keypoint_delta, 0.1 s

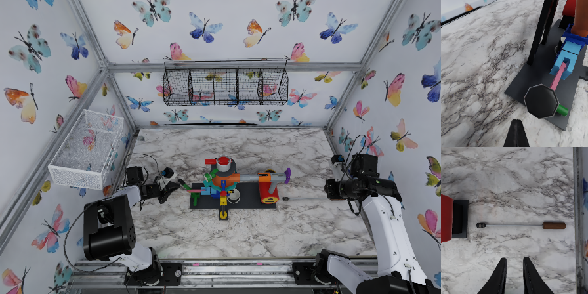R 404 690 362, -1 88 48, 100 0 1, 22. L -190 797 429, 74 50 45, 52 -2 -85, 0. Camera 881, 0 77 63, 100 0 0

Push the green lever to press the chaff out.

R500500500 L505497501
